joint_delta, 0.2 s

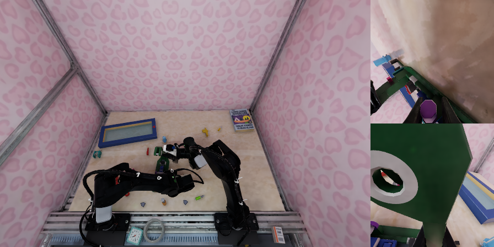R joints 33 121 52 55 -49 -25, 328 65 89, 11 98 -17, 97 -7 23, 17. L joints -70 113 63 -37 -47 20, 229 30 29, 68 23 -70, -72 7 -69, 25. Camera -114 -80 884, 64 1 -77, 0 -100 -2

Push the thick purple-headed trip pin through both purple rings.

R498501502500507501483 L498496500507489497501
